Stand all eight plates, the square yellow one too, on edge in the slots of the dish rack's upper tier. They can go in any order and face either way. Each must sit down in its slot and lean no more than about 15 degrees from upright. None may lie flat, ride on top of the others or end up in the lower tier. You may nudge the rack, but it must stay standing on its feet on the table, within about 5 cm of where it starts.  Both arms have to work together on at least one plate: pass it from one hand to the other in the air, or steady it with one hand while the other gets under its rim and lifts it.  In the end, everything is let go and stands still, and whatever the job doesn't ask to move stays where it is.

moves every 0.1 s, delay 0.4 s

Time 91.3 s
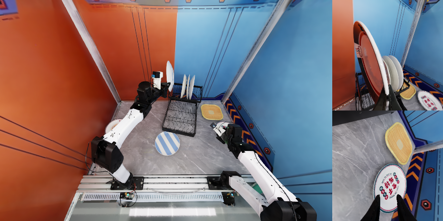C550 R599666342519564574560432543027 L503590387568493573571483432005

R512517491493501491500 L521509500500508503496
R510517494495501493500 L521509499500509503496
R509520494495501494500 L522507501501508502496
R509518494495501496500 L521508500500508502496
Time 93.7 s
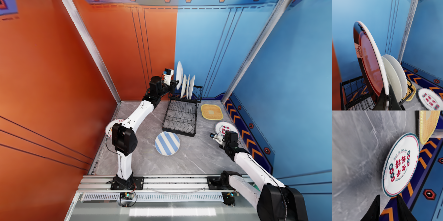C550 R612684334540570560539428558027 L517596399576498565564486425005

hold
hold
hold
R501502501 L502510504498499500496
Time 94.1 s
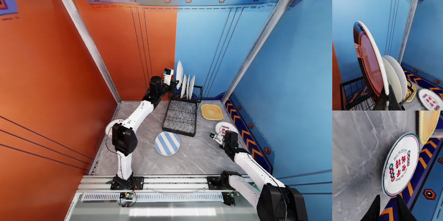C550 R612684334540570559539428558027 L517596399576497565564486425005

R502505503 L505520507496499499496
R503507504 L508530510494499499496
R504508506 L508538512491499499496
R503506508 L510540510491499501496
R502504510503499500500 L511539507493500503496
R502504510503499501500 L511536504495500504496
R502504510503499501500 L511533502497499505496
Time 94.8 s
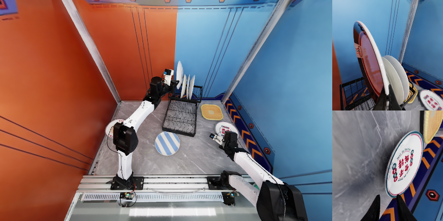C550 R613686333540571558539430559027 L518598401575496566565486425005

R502504510503499501500 L508530501498499505496
R502505510503498500500 L505529502498499505496
R503505511503498500500 L502529502498499505496
R504505512503498500500 L501529502498499505496
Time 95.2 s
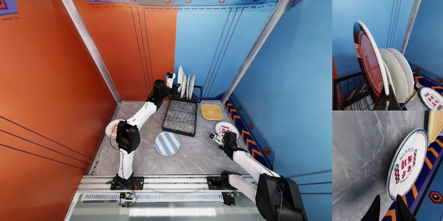C550 R614689334541571557540430559027 L521606403575501566565484426005

R502501512504498501500 L501526502498499504496
R502500512504498501500 L501525501498499504496
R502500512504498501500 L501524501498500504496
R502502511503499501500 L501523500498500503496
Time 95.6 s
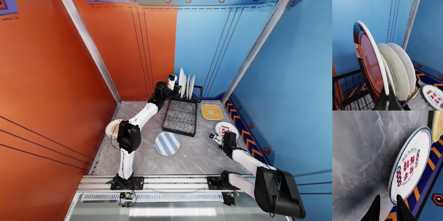C550 R615692335541572556540430560027 L522610403575503566566487426005

R502502511503499500500 L501523500497500503496
R502501513503498500500 L501524500497500504496
R503500513503498500500 L501524500497500504496
R502498511503499500500 L501522500497500503496
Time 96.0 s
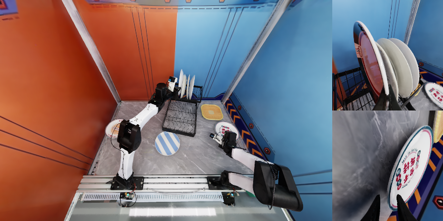C550 R616693337541571557540430559027 L522613404575504567567489426005

R501495511504499500500 L501521500497500503496
R500495509504498501500 L501520500497500502496
R500495509503498501500 L500519500497500502496
R499495508503499501500 L500518500496499502496
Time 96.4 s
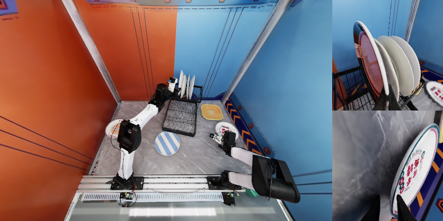C550 R617695338541572556540430560027 L523615404575505566567491426005

R499495508503499501500 L500518500496500502496
R499495508 L500516500496499502496
R500495507 L500511500497499501496
R500496506 L500507500
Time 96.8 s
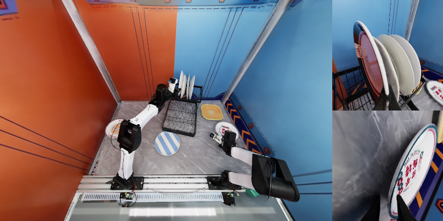C550 R617695339541571557540430559027 L523616404575505566567491426005

R500497504 L499503500
hold
hold
hold
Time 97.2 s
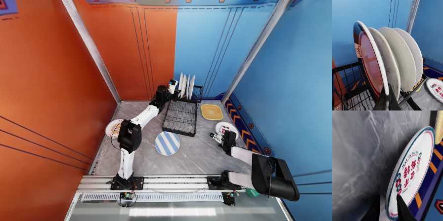C550 R617695340540571558540429558027 L523619403574508566567490426005

R500500499500500500472 L500499500500500500514
R500500499500500500472 L500499500500500500510
R500500500500500500490 L500500500499500500507
R499504495497500500493 L500509499495501502500
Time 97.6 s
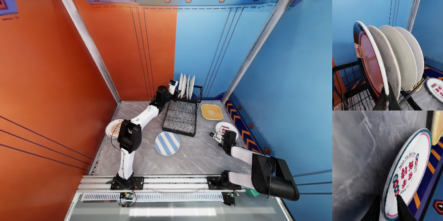C550 R617694341540570559540429558027 L523620403574508567567490427005

R499505494497500500493 L500511499494501502500
R499505494497500500493 L500512499494501502500
R499505494497500501493 L501522500491500504500
R499505495497500501493 L501532500488500505500
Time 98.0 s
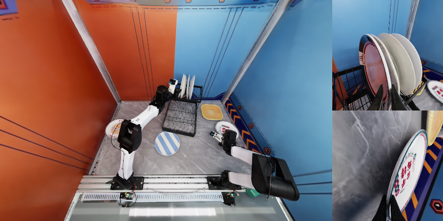C550 R617693342540568561539427556007 L523617404574503567567493426015

R499505495497500501494 L498541498485500505500
R499505495 L494547495484500506500
R499488496502500497494 L488541490486500505500
R500473497506500495494 L482532484489500503500
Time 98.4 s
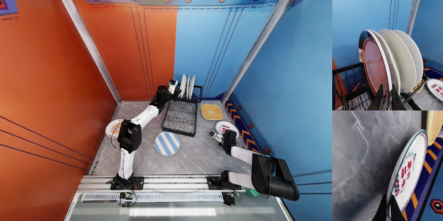C550 R617693342540568561539427556007 L523619404574507567567491426015

R500465497508500493494 L479514482493499501500
R501460500510500492494 L473497478498500499500
R502454505513500490495 L471488477501500498500
R505448510517501489495 L470482476504501497500
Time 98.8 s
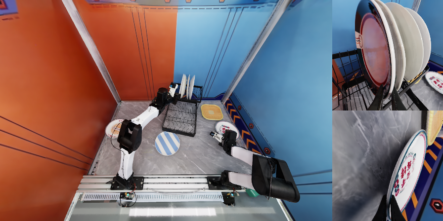C550 R617691341540568561539427556006 L522629402574517565567487427015

R507448516519502489495 L477480482505501497500
R508434519524502487495 L474474478508501496500
R509421520527502484495 L468472471510502496500
R509425521526502486495 L474481476507502497500
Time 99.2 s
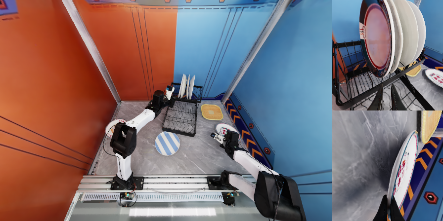C550 R616686336541568561537427557005 L515630395573520566569485429015

R509435522524503489495 L484484487506502498500
R509447522520503492495 L495492495504502498500
R508452522519502493495 L499505498
R507451523520502493495 L499507498
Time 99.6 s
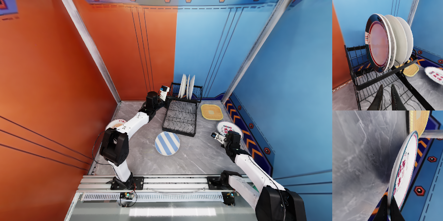C550 R615678335544561565531421553005 L506622388573514567569487428015

R508449524521502493495 L499508499
R507451524521502494495 L498507499
R506455522520502495495 L498504500
R504463518518501496495 L498502501
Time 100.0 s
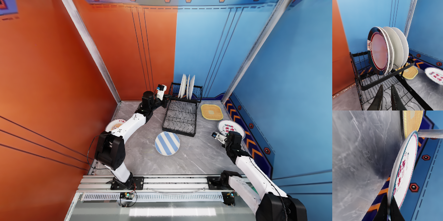C550 R616676335546559566528420552005 L504617386573509567568490427015

R502473514515500498495
R501480511511500499495
R501486509509500499495
R500490507506500500495
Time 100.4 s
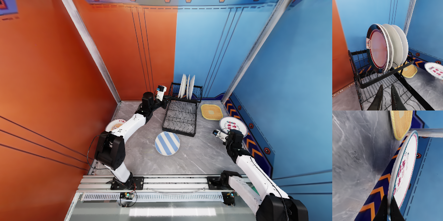C550 R617670338549553569526415546005 L504619385574509566567489427015

R500493505505500500495
R500497503
hold
R499502501
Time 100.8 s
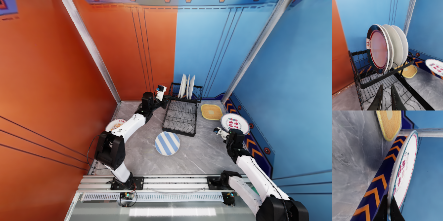C550 R618665340551546573525411539005 L504619386574509566567489427015

R499503500
R499504499
R500504499
R500504499
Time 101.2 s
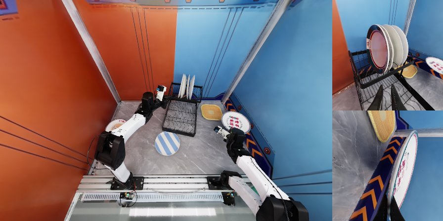C550 R618663341551543575524409535005 L504619386574509566567489427015

R500503499
R500503499
R500503499
R500503499
R493490504503498505495 L488509495499498506514
R486477509508496510495 L477517490498496511514
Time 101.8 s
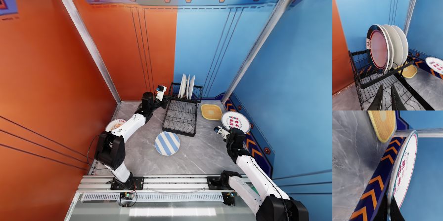C550 R618663341551543575524410535005 L504619386574509566567489427015

R484473510509495511495 L475518488498495511508
R480461513512494514495 L472515485499494513500
R477457513514493516495 L470514484500494515500
R480465510511494514495 L475513486500495513500
R478465510511493516495 L472516487499494515500
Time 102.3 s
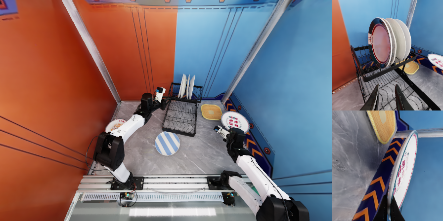C550 R616662342548544576528410534005 L500623385572515567569490428028

R476465510510493517495 L470519486499494516500
R478469508508494515495 L474518487499495514500
R477463509510493515495 L472518487499495515500
R478460509511493516495 L472518487499495516500
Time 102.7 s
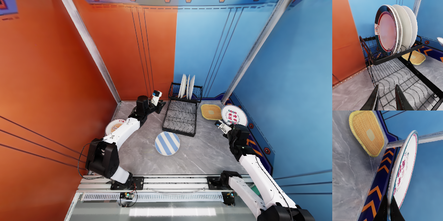C550 R611651346539539583539411524005 L492627380566523571573498432028

R480463508510494515495 L474517487498495515500
R479458509511493515495 L472518486498495515500
R478456509511492515495 L471519485498495515500
R480458509511492514495 L471519485498496515500
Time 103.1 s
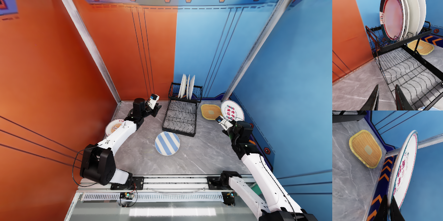C550 R606642349530537588551416518005 L484633377559533574576507436028

R479456509512491514495 L470520485498496516500
R478454509512490514495 L469521484498496517500
R478456508512490513495 L471520484498496515500
R476454508512490514495 L468522483497496516500
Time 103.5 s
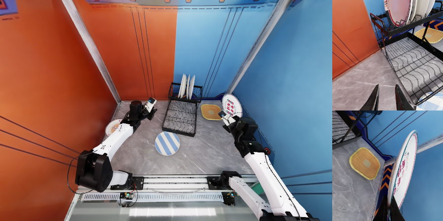C550 R601631352521531593562422512005 L475638373551541576578516439028

R475454507513490516495 L466523483497496517500
R477459507512491514495 L471520485498496515500
R476459506513490515495 L470521484498496516500
R475458506513490516495 L468521483498496517500
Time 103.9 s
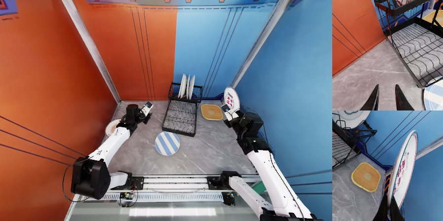C550 R596620355512524596571431508005 L466645369541549577578525442028

R477461505512491514495 L470518485498497515500
R475460505513490516495 L468518485497496516500
R473460505513490518495 L467518484497496517500
R477464504512491516495 L473516486497497515500
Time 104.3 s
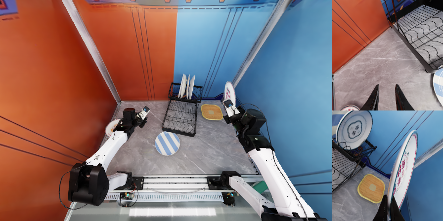C550 R591612357503518598581442508005 L456651364530556577576535445028

R474465504511491518495 L470517484497497516500
R473465503511490520495 L467517484496496517500
R478467502510492516495 L473514486497497514500
R476467503510491517495 L471513485496497516500
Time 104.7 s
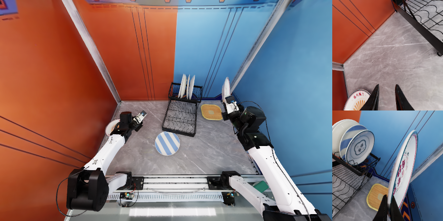C550 R584607360495513599589455510005 L447657360518561577573544448028

R473467503509490520495 L469513483495497517500
R468467505508489523495 L463516480494495520500
R466468506508488525495 L461517478493495521500
R465468508507488525495 L461518478492495521500
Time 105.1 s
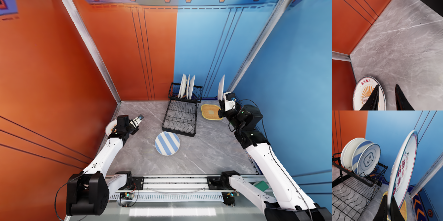C550 R578604362487508599595471515005 L437662356506565576568552449028

R465468511506488526495 L461517478491496521500
R467469520504489523495 L464516479491496520500
R470469527504489520495 L467516480491497519500
R476471525505491515495 L474513484492498516500
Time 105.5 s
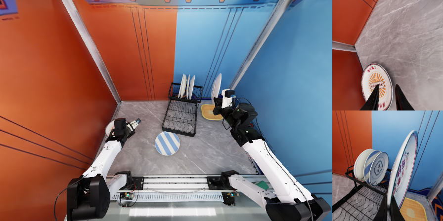C550 R569602364479504598597492522005 L427666351491568572561561450028

R482477527505493510495 L476513487493498514500
R485480528505494505495 L477512490495498513500
R487481531505494503495 L477514490495498512500
R491480520506495501495 L484511493496499509500
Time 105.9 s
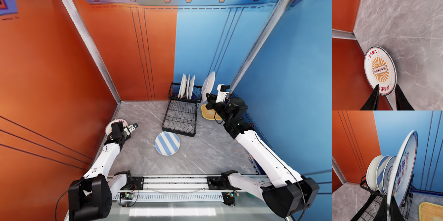C550 R559600373470502595594515529005 L416672344475572565552566446028

R494483515506496500495 L489510497497499507500
R495483512507497499495 L492509500498500505500
R497482514507497498495 L492510500498499504500
R498484514507497498495 L493510499498499504500
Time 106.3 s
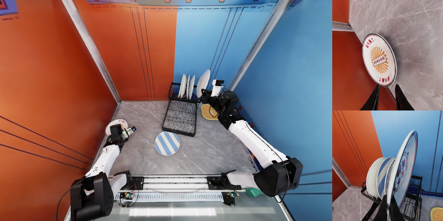C550 R555602384467504594592522531005 L409677341466572560546569444028

R499484512507497497495 L494508499498500503500
R499483509507498497495 L495507499498500503500
R499481508508498497495 L495506499
R499481506508498497495 L497506499
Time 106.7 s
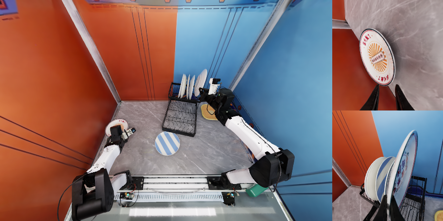C550 R553604389466505594592523532005 L407680340463572559543569442028

R500481507508498497495 L497507499
R500482507508498497495 L497507499498499502500
R500481505508498497495 L497506499
R501480502508498497495 L498505498
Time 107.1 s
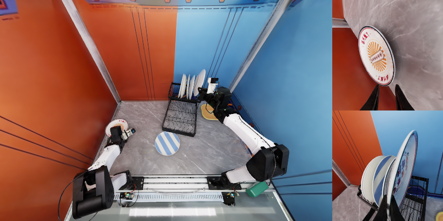C550 R552605392465507594592523532005 L406681340461571558542570442028

R501478500508498497495 L499503498
R501477500509498497495 L499503498
R501477500509498497495 L499503498
R501479500508498497495 L500503499
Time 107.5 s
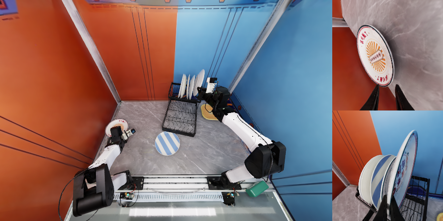C550 R552607394465507593592523532005 L405682340460571558542570442028

R501480500507498497495 L500503499
R500485499506499498495 L500503499
R499493499503499499495
hold
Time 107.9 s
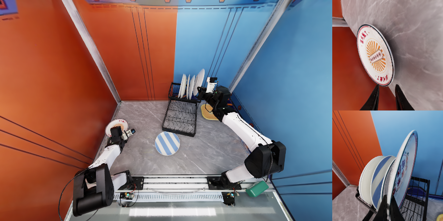C550 R552605395465506593592522533005 L405682340460571558541570442028

R499504500
R500505500
R500505500
R500505500
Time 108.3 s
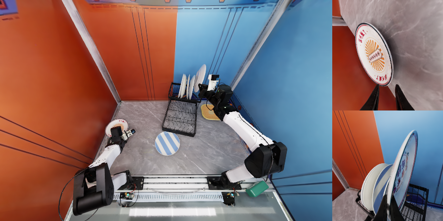C550 R552600395463500593592518536005 L405683340459572557541570441028

R500505500
R500505500
R500505500
R500504500
R500504500
R498512502497501499495 L499503502
R496519503497501498495 L498506504
R495526505496502497495 L497509506
R495532507495503496495 L496509507
R492534508495503496495 L495508508
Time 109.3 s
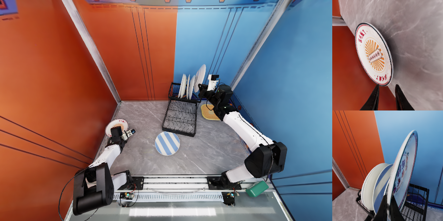C550 R552600395463500593592518536005 L405683340459572556541570441028

R491532507496503496495 L494506508
R493527505498502495495 L493506508
R496523503500502495495 L493506508
R498518502502502495495 L492506510
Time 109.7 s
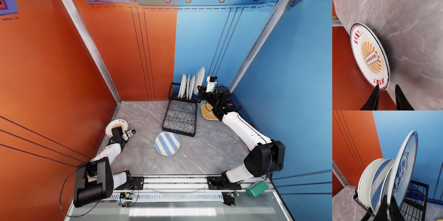C550 R552606396465505593592517534005 L404687341460573555541568440028

R498513501503502495495 L493506510
R497510501503501496495 L493504510
R497505501503501497495 L494499509503500500500
R498506501503501497495 L494497510504501500500
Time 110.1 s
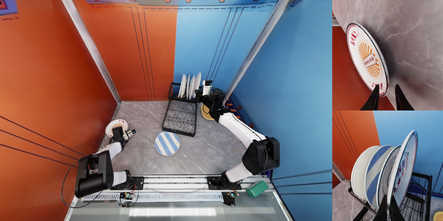C550 R550615397466512593593516532005 L403690343459573555541569440028

R497507501502501497495 L494497511504501499500
R498510501502501497495 L494500512503501499500
R498512502501501496495 L494500512
R498511502501501497495 L496497512
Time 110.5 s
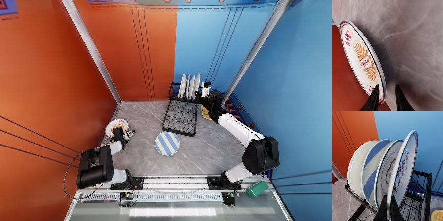C550 R550618397467512593594513532005 L402693344458573554541568440028

R499508502 L497497508
R499506501 L498497506
R499504500 L498497505
R499504500 L498497505
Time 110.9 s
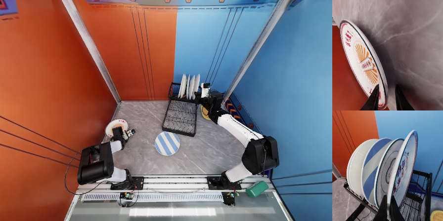C550 R550619397467512593594511532005 L400694346458572556541569441028

R499504500 L498497505
R499503501 L499497504
L499498503
hold
